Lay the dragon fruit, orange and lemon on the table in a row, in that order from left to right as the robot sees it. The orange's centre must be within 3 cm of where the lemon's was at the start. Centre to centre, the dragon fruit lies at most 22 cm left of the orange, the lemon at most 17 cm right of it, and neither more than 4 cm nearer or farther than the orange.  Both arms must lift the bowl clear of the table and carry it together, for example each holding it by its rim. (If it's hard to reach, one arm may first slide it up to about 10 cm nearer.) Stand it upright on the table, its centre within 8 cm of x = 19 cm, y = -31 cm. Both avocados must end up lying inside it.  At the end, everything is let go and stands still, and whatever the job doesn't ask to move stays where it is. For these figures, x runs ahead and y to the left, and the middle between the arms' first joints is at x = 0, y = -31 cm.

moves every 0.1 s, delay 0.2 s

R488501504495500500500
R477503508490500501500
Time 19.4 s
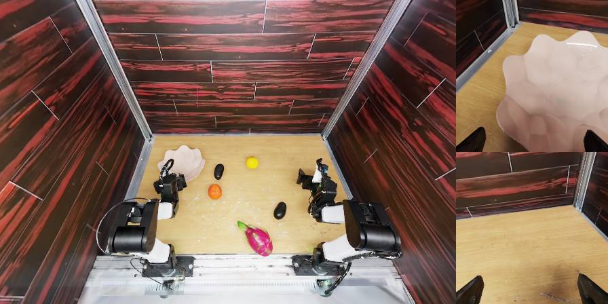C551 R600692374510523597599506488090 L428702372471545584594499533090

R466501513486501501500
R465499515485503501500
R468504513482505501500
R470511510479506501500
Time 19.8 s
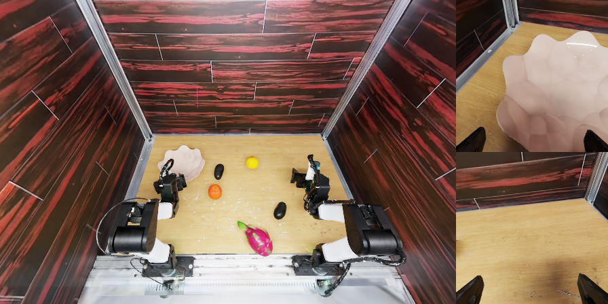C551 R591693377506531595600505492090 L428702372471545584594499533090

R471513509478507501500
R470515509477507500500
R470518507476506500500
R470518506476506499500
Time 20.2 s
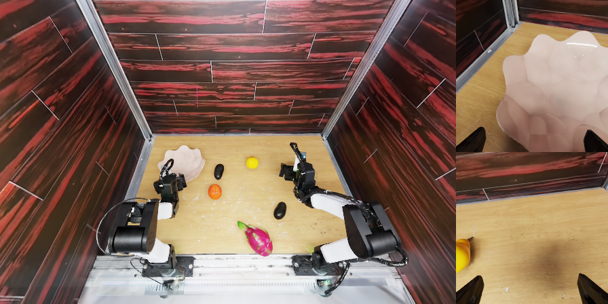C551 R577691382505546589599506491090 L428702372471545584594499533090

R470517505476506499500
R469515505477505499500
R469515504477505499500
R469514503477505499500
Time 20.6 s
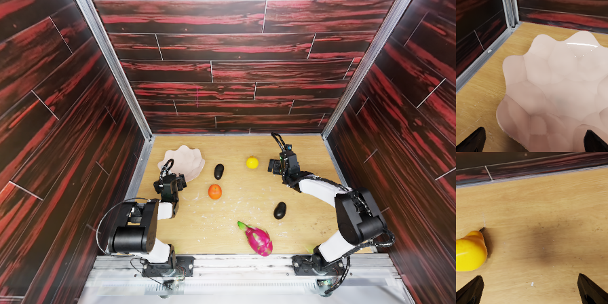C551 R564694387506563578599504489090 L428702372471545584594499533090

R468514502477505498500
R468514501477504498500
R468514500477504498500
R472514498477503498500
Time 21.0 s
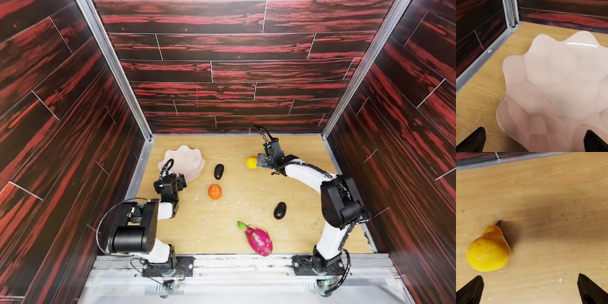C551 R551695392506576564599503487090 L428702372471545584594499533090

R480514493481503498500
R484514490482502498500
R487512489484502498500
R486509494486501499500
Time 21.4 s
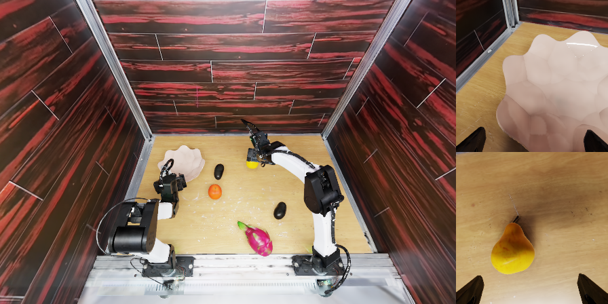C551 R541697395507586551599501485090 L428702372471545584594499533090

R487509493488501499500
R490509492489501499500
R491509492490501498500
R492509493491501498500
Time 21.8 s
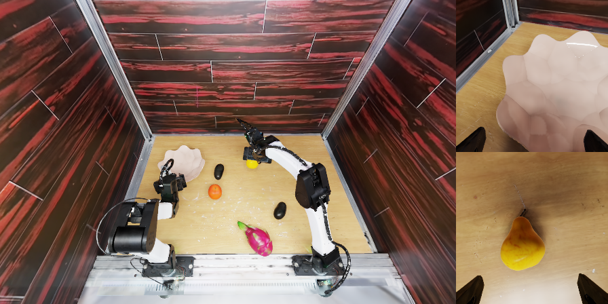C551 R536698396507590543599500484090 L428702372471545584594499533090

R494508493492501498500
R495508492493500498500
R495507493493500498500
R495507494494500499500
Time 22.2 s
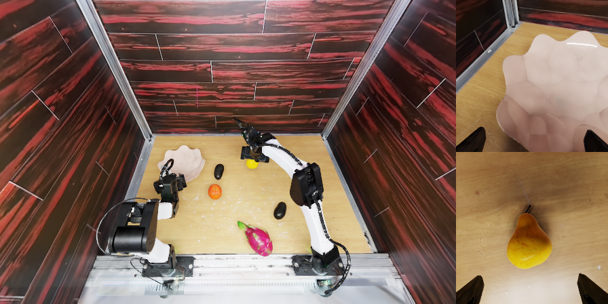C551 R534698396507592538599499484090 L428702372471545584594499533090

R495507495495500499500
R497508493495500499500
R498507494496500498500
R498506495497500499500
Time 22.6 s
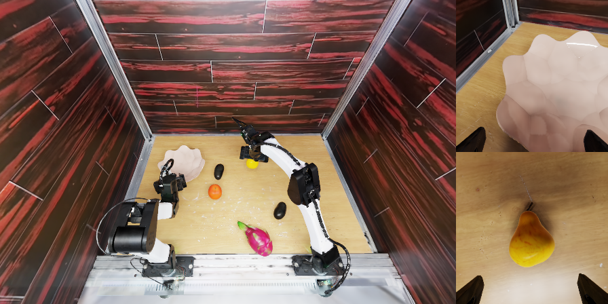C551 R533699396507593536599499484090 L428702372471545584594499533090

R498505496497500499500
R498505496497500499500
R498505496
R499504497
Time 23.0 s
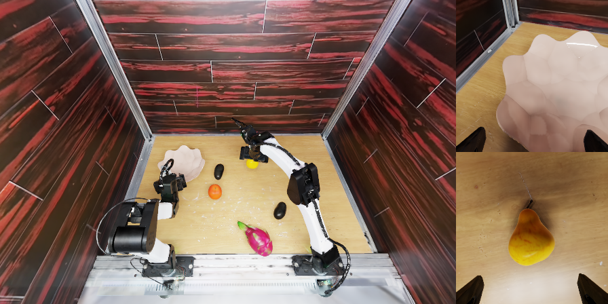C551 R533699395507594534599498484090 L428702372471545584594499533090

R500502498
hold
hold
hold
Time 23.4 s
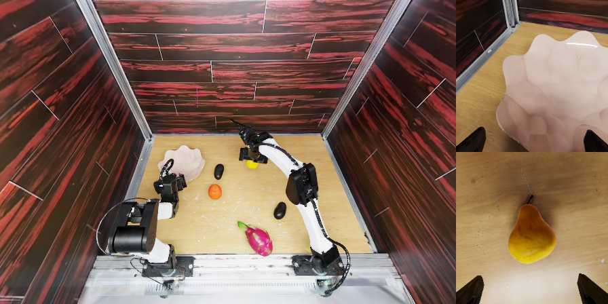C551 R532700394508594532599497484090 L428702372471545584594499533090

R502508505501494500500
R504518509501488500500
R505529513501488500500
R504533516501490500500
R504528520503494501500
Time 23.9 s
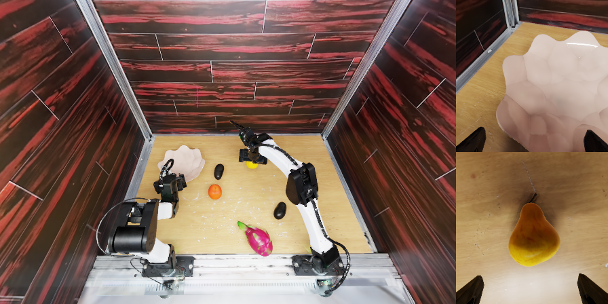C551 R532704394507595531599497489090 L428702372471545584594499533090

R503530518502496500500
R503526512
R503521509
R503513507
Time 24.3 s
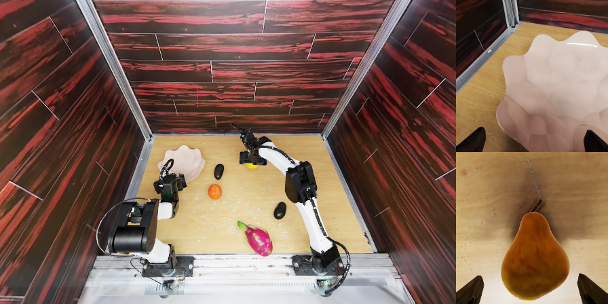C551 R532712398505595532600497494090 L428702372471545584594499533090

R504509507
R505509505
R506510504
R506509503500499500494
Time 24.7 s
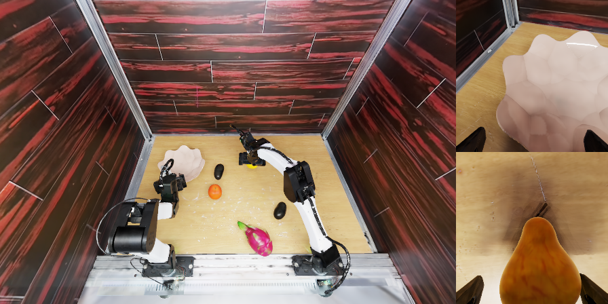C551 R532715399504594533600497495090 L428702372471545584594499533090

R506509503500499500494
R506509502499499499488
R506508502500499499488
R505507502500500499488
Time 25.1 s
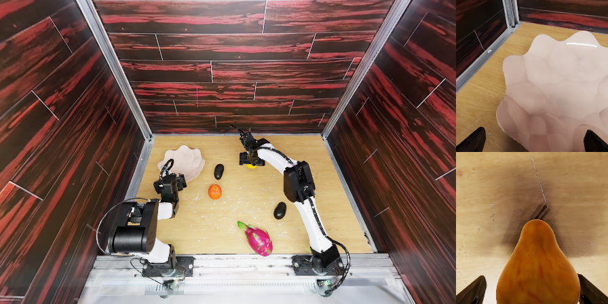C551 R532716400504594533600498495082 L428702372471545584594499533090

R504505501500500500488
R502488501500500500488
R502474500500500500488
R509463500500499500488
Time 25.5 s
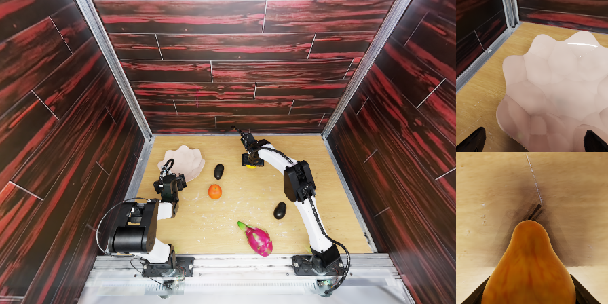C551 R533718400504594533600497496064 L428702372471545584594499533090

R515455500501499500488
R528459497500499500494
R535456496501499501494
R540456496503499502494
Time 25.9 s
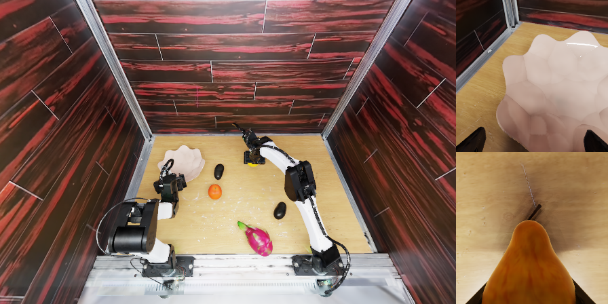C551 R536714401505595531600496497060 L428702372471545584594499533090

R541461495504498502504
R539473497504498502500
R536481500504497502500
R531491503505497502500
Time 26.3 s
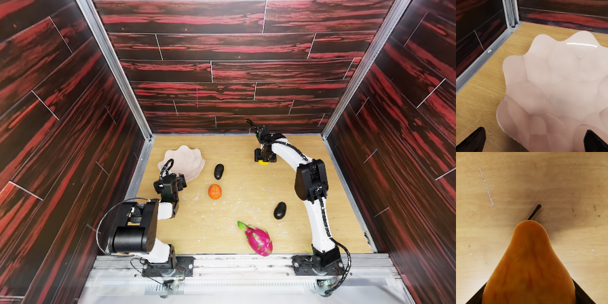C551 R551708399506596529600496496060 L428702372471545584594499533090

R525495504505497502500
R515492505506497502500
R506491508507497502500
R501490509508497503500
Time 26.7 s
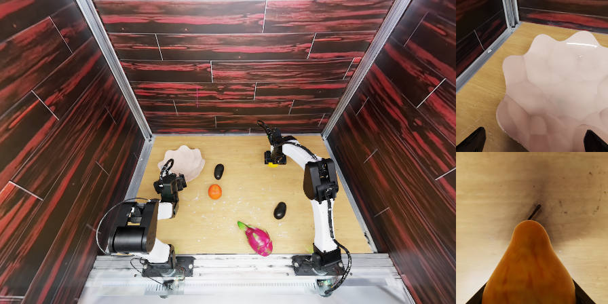C551 R563713398506596526600495496060 L428702372471545584594499533090

R500490509507498503500
R500489508507498502500
R500488509507499502500
R499490507506500502500
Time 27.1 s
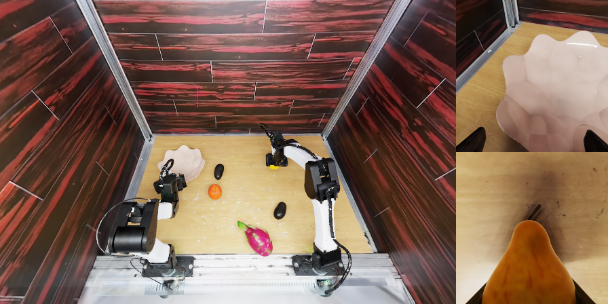C551 R565717398504596528600496498060 L428702372471545584594499533090

R499490506505500502500
R499489506504500501500
R499491504503500501500
R499493503503500501500
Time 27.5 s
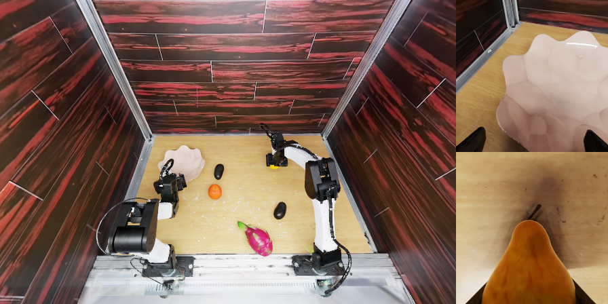C551 R565718400504595530600496499060 L428702372471545584594499533090

R499494503
R499495503
R499494502502500501530
R499494501502500501530
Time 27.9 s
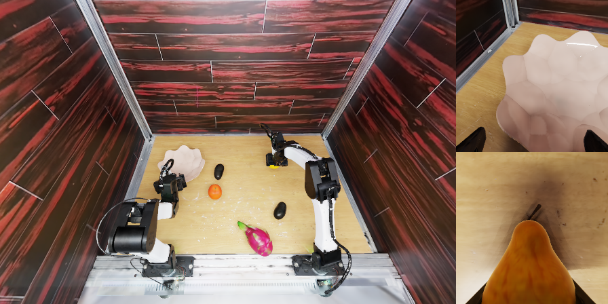C551 R565718400503595531600497499060 L428702372471545584594499533090

R499494500501500501518
R499493501
R499492501
R499492501
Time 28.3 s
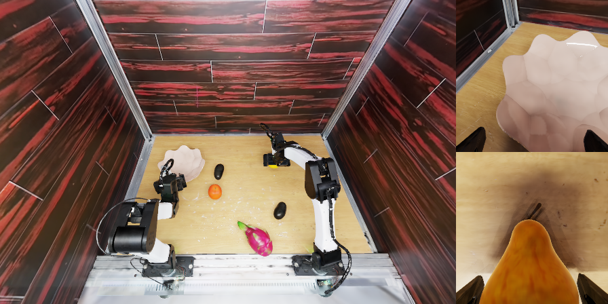C551 R565719400503595532600497499089 L428702372471545584594499533090

R499492501
R500492501
R500493501
R500493501
R500493501
R500493501
R500494501
R500496500
hold
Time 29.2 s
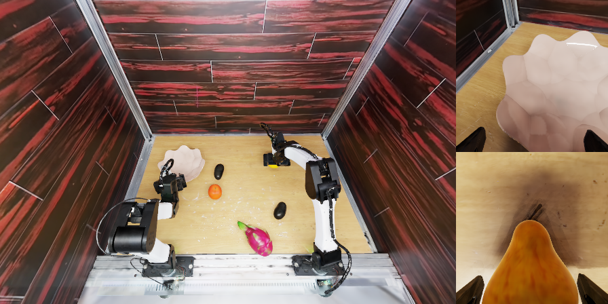C551 R565718400502595532600498499089 L428702372471545584594499533090

hold
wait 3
R500491498 L501494500499502500500
R499481494 L501488500498505500500
R499469489 L506481498497508500500
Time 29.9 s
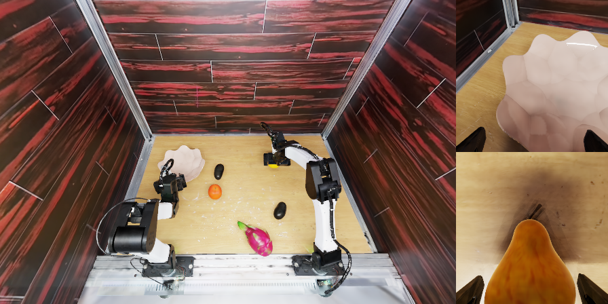C551 R565717400503595532600498499089 L428702372471545584594499533090

R498461487 L510475498497509501500
R495466477 L517480495495511501500
R493474469500499500500 L520488492493511501500
R491487459499497500500 L522495489492512501500
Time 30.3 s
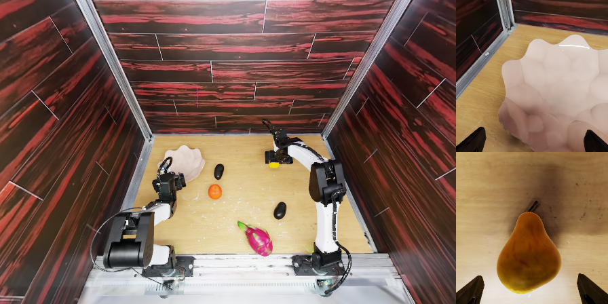C551 R565707398502594534600498499089 L429696371476547585596499528090

R488496453498495499500 L525497488492512501500
R486501455499494499500 L525496489493512501500
R485501459501494500500 L525494490494512501500
R485500462503494500500 L524494490494511501500
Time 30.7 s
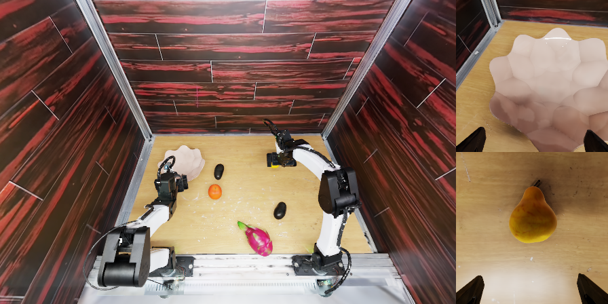C551 R564699385501594535600498502089 L435694367485552584598501518090

R485499463503494500500 L524494490495511501500
R485499464503494500500 L524495490495511501500
R486500464503494500500 L524495490495511502500
R487502463503495500500 L524495490495511501500
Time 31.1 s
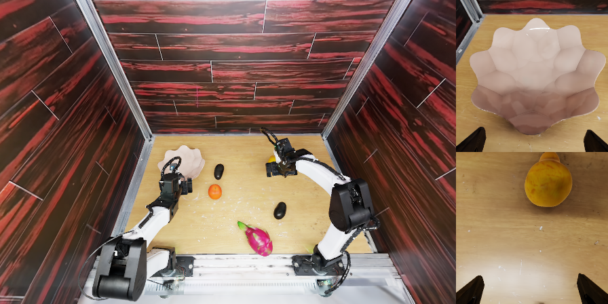C551 R560697371498593536600499510089 L443694363494557582600501507090

R488503462503495500500 L524494490495511501500
R488503462503496499500 L523494489496511501500
R489503463503496499500 L523495489496511501500
R489503463502496499500 L523495489496511501500
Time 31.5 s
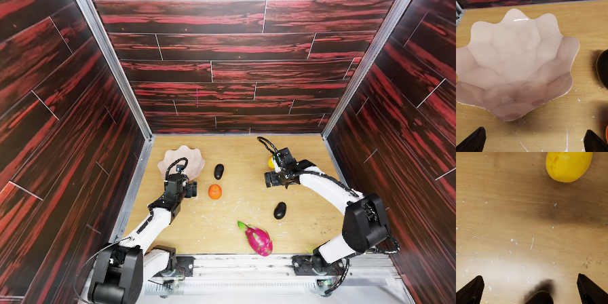C551 R556695358494592538599500517089 L450694359502562578600502496090

R490504462502496499500 L524495490496511501500
R491504462502497498500 L524494490496511501500
R493505460501497498500 L524494490496511500500
R494506459500497497500 L523495490496511500500
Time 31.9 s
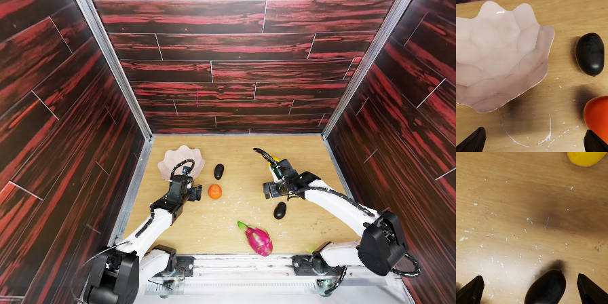C551 R552692345489591541597501524089 L457695355510566574599502485090

R496507458500498497500 L523495490496511500500
R496507458500498496500 L524496490496511500500
R497508458500498496500 L525496490496511500500
R498507459500499496500 L525498491496511500500
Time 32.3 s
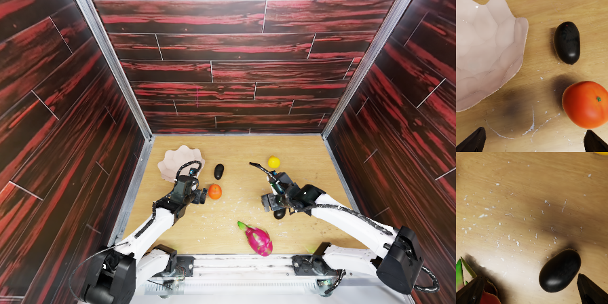C551 R547690332484589543595502532089 L465695351517570569597501475090

R499508460500499495500 L524500491496510500500
R499508460500500495500 L523503492495510501500
R499508461501500495500 L522504492495510501500
R500509462502500495500 L519504495496509500500
